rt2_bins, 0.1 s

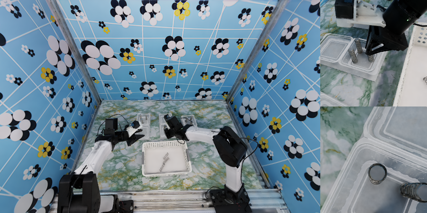R 412 -31 56, 56 23 -79, 37 -93 -1, 15. L 330 146 190, 32 -83 -45, -94 -32 -9, 35. Camera -74 84 878, 66 -7 -75, -10 -99 1

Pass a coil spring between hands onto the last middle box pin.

0 128 128 128 128 128 128 172 128 128 128 128 128 128 160
